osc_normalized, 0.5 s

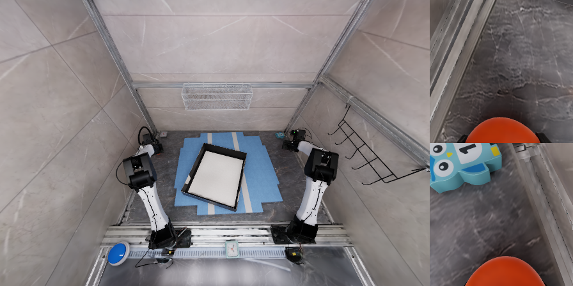R 567 -499 19, 58 -19 -79, -32 -95 0, 47. L 546 505 24, 54 19 -82, 33 -94 1, 48. Camera -42 90 799, 64 -2 -77, -3 -100 0

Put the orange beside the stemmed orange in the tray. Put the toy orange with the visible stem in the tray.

[-0.175, 0.426, 0.583, 0.003, 0.034, 0.035, 0.13, -0.278, -0.351, 0.586, -0.004, 0.042, -0.041, 0.18]
